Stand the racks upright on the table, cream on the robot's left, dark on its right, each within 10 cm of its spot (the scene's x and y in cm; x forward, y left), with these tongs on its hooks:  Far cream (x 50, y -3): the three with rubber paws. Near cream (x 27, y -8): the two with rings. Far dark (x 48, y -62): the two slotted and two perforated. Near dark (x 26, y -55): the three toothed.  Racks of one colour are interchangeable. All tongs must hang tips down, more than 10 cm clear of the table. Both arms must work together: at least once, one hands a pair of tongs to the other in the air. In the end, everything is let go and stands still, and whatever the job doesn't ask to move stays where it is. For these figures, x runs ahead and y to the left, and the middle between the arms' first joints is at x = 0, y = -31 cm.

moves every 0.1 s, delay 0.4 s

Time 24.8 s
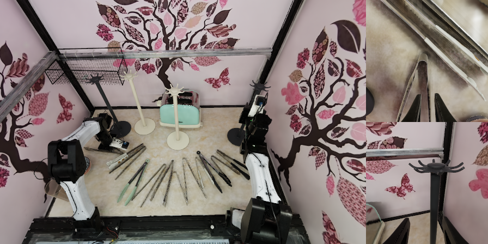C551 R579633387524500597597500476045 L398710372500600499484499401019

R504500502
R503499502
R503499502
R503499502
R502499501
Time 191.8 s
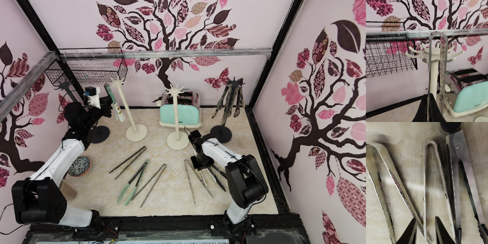C551 R523708344501600499596499529026 L415630400536501593593501464003

hold
hold
L500502501
L500503501
L498502503499506500498
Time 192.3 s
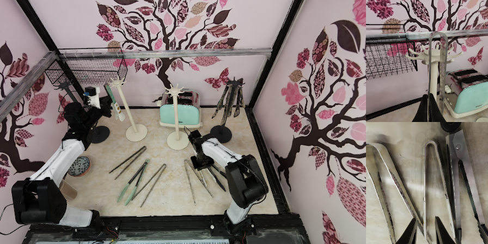C551 R523708344501600499596499529026 L415629400536499593593502464003

L497501504499511500498
L496501506499516500498
L495497506500519500498
L498492504501521500498
L501490502501523500498
L504491500501518500498
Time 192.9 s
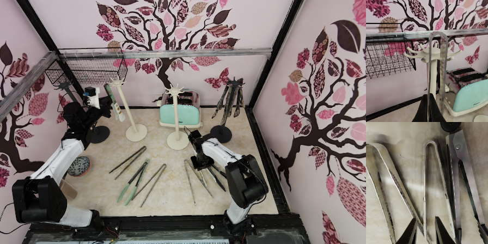C551 R523708344501600499596499529026 L415631400541500591591502459003

L505494498501512500498
L506497497500507499498
L503497498500505499498
L501497500499503499498
L500498501
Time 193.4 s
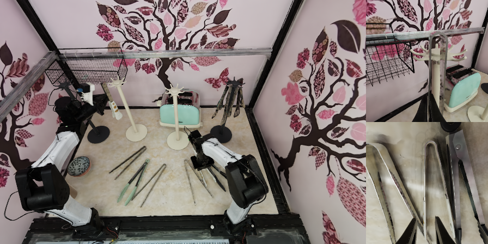C551 R523708344501600499596499529026 L412630403558500582582503442003

L499498502
L498500502
L498502501
L498503501
L499502501
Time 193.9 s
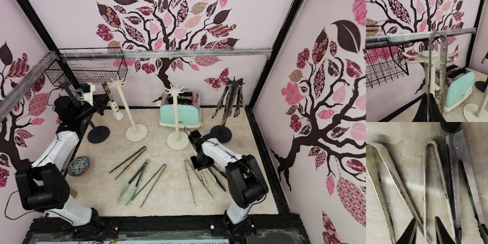C551 R523708344501600499596499529026 L414629402562499578578504438003

hold
hold
hold
hold
L500502503
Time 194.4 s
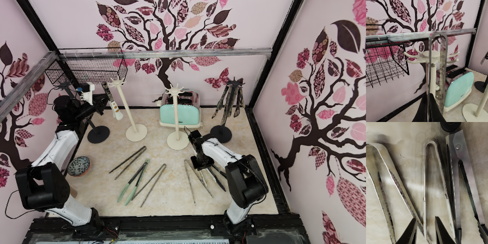C551 R523708344501600499596499529026 L413629402562500578578502438003

L501504506
L504506510
L508507512
L511505512
L511503512503499501498
L510500510504499501498
L506500506504499501498
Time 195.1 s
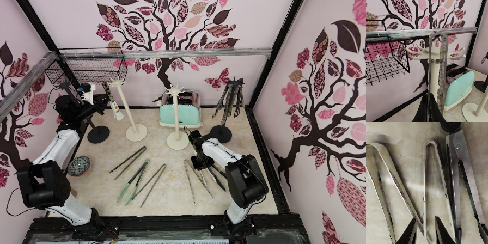C551 R523708344501600499596499529026 L413631404562501578578500438003

L504500503504499501498
L504502502504499501498
L504506502503499501498
L505510502
L504511501
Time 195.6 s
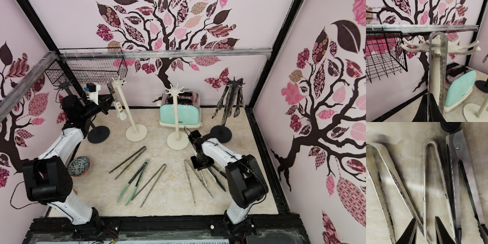C551 R523708344501600499596499529026 L416634408563502578578500437003

L504511501
L504509500
L504508500
L504509500
L504509500
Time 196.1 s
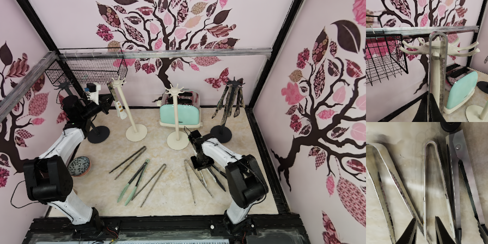C551 R523708344501600499596499529026 L416634408562500578578501438003

L503507500
L502503500
hold
hold
hold
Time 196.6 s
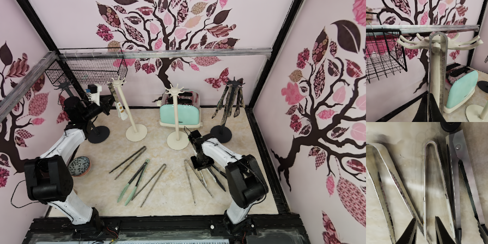C551 R523708344501600499596499529026 L417636408562500578578501438003

hold
R503508490 L500501500500500500514
R506515480 L500501500500500500511
R506523481 L500501500500500500508
R501525491 L500502500
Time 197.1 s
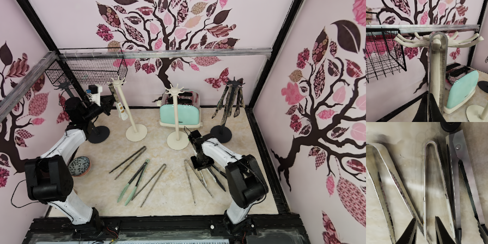C551 R523708344501600499596499529026 L417636408562500579579502438003

R496522503503500502500 L492503489
R495520506503500502500 L484502478
R496518505 L486499464499502499515
R497516502 L487486453502504499515
R497511501 L507477451504509498509
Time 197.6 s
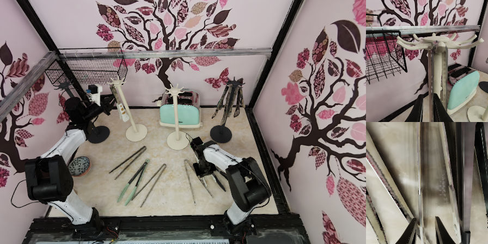C551 R525715337502600497596499528026 L417636408562499579579502439014

R498507500 L523477454504513497500
R498505499 L532484459502514496500
R499505498 L535491462500515496500
R499505498 L538493463499516496500
R499505497 L537492464499516496500
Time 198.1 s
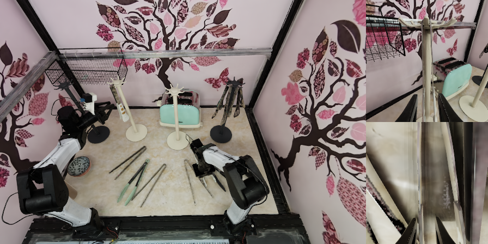C551 R525719339501600500596499528026 L413640396563501577577500437028

R499504497 L536492463499516496500
R500504497 L535492461499516496500
R500504497 L534492461499515496500
R500504497499500500474 L533493460498515497500
R500504497499500499474 L532493460498516497500
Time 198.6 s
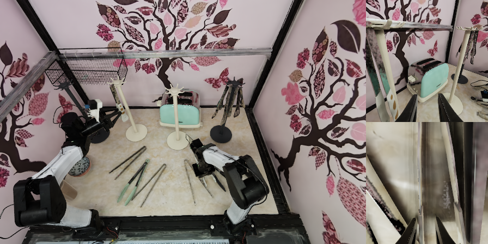C551 R525719339501600500596499528026 L426640384576499565565496424028

R500505497499500499490 L530495460498516497500
R500504497 L529497459497516497500
R500504497 L528498458497516497500
R500504497 L527496458497516498500
R500493497 L526496457498516498500
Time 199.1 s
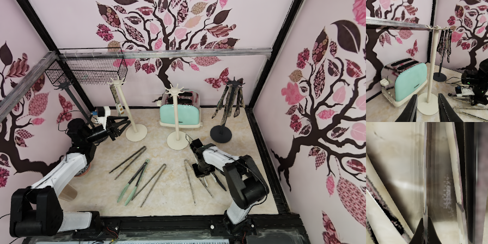C551 R524719339501600500596499528005 L440640371587498549549493413028

R500481498 L525497456498516498500
R500471499 L523499456497516498500
R496461502501500502496 L521499455497517498500
R493455505504500505496 L520498454497517499500
R491455504505500506496 L519499454497517499500
